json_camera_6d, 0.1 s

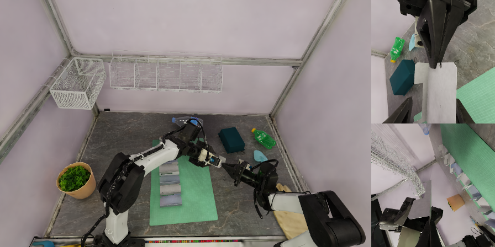R 173 187 828, -82 -36 45, -23 92 31, 1. L 114 157 833, 73 39 56, -42 90 -9, 52. Camera 881, 6 -66 -75
{"right": {"position": [0.173, 0.187, 0.828], "rotation": [0.529, -0.151, 0.835, -0.232, 0.921, 0.313], "gripper": 0.001}, "left": {"position": [0.114, 0.157, 0.833], "rotation": [0.541, 0.172, -0.823, -0.419, 0.904, -0.087], "gripper": 0.052}}

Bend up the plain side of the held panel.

{"right": {"position": [0.173, 0.187, 0.828], "rotation": [0.528, -0.149, 0.836, -0.228, 0.923, 0.309], "gripper": 0.000}, "left": {"position": [0.109, 0.166, 0.838], "rotation": [0.544, 0.167, -0.822, -0.433, 0.896, -0.104], "gripper": 0.050}}
